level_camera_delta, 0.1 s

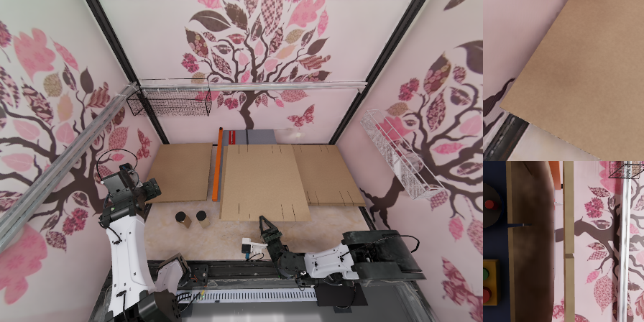R 76 626 221, -35 0 94, -1 -100 0, 4. L -397 553 320, -36 66 66, 88 0 48, 75. Camera 800, -1 77 64, 100 1 0

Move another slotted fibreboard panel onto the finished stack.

R500501501500498498496 L500500500
